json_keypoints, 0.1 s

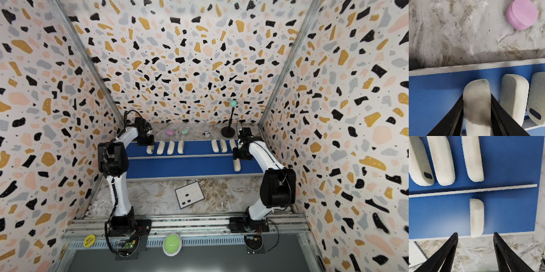R 337 -294 126, 26 -1 -96, -6 -100 -1, 59. L 494 295 62, 29 -12 -95, -4 -99 12, 36. Camera -139 -40 873, 66 -4 -75, -3 -100 3
{"right": {"points": [305.1, -293.1, 241.5, 339.0, -254.8, 126.0, 334.5, -333.2, 125.4]}, "left": {"points": [459.8, 310.1, 176.3, 493.4, 267.5, 65.7, 495.5, 322.9, 59.0]}}

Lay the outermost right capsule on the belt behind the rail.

{"right": {"points": [306.6, -292.5, 239.5, 339.5, -254.0, 123.8, 335.1, -332.8, 123.2]}, "left": {"points": [461.4, 306.2, 165.5, 489.5, 270.8, 52.6, 490.8, 309.9, 47.5]}}
